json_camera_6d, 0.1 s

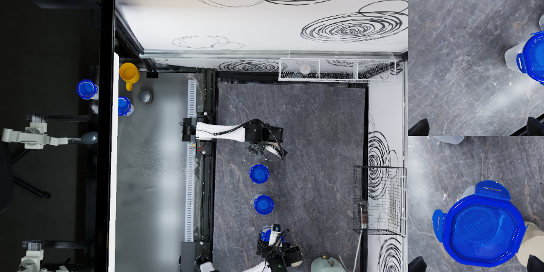R 296 469 1826, 5 -12 99, 99 10 -4, 93. L 262 32 1781, 30 23 92, -59 81 -1, 94. Camera 2016, -1 -2 -100
{"right": {"position": [0.296, 0.469, 1.826], "rotation": [0.092, -0.988, -0.126, 0.994, 0.098, -0.042], "gripper": 0.093}, "left": {"position": [0.262, 0.032, 1.781], "rotation": [0.752, 0.538, -0.380, -0.586, 0.810, -0.013], "gripper": 0.094}}

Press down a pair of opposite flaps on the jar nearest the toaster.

{"right": {"position": [0.295, 0.479, 1.827], "rotation": [0.278, -0.958, -0.065, 0.954, 0.283, -0.099], "gripper": 0.095}, "left": {"position": [0.260, 0.033, 1.779], "rotation": [0.752, 0.539, -0.379, -0.588, 0.809, -0.015], "gripper": 0.095}}
